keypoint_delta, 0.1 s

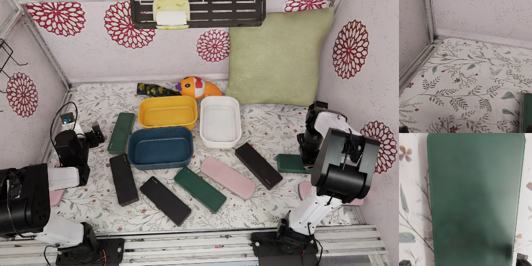R 400 786 438, 21 98 0, -6 1 -100, 78. L -428 712 521, -26 27 93, 96 -3 28, 93. Camera 838, 0 82 57, 100 0 0

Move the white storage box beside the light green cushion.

R470464517459505470497502541
